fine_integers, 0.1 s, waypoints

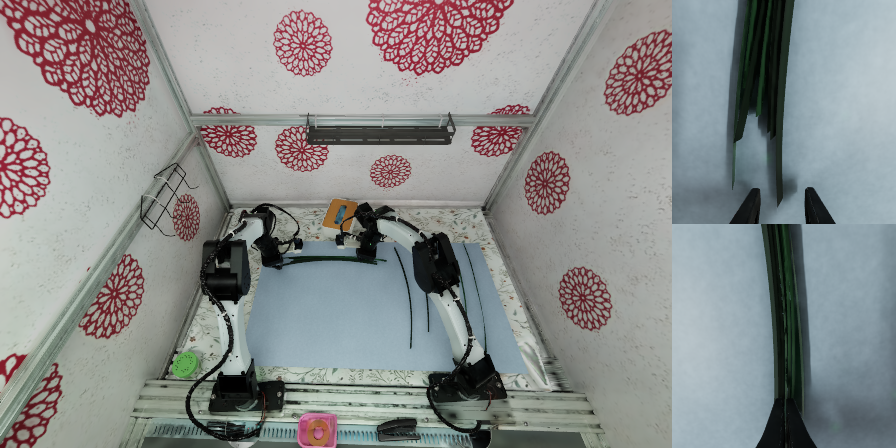R 436 -50 24, 2 25 -97, 98 -17 -2, 0. L 425 258 28, 3 -16 -99, -98 -20 1, 31. Camera -155 46 901, 66 -1 -75, -4 -100 -2
43616,-4972,2450,-22637,-18943,-2603,0,42477,25842,2777,23441,-19126,1925,3060

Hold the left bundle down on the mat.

43617,-4973,2449,-22737,-18883,-2509,0,42814,25666,2040,23524,-18940,1958,2916
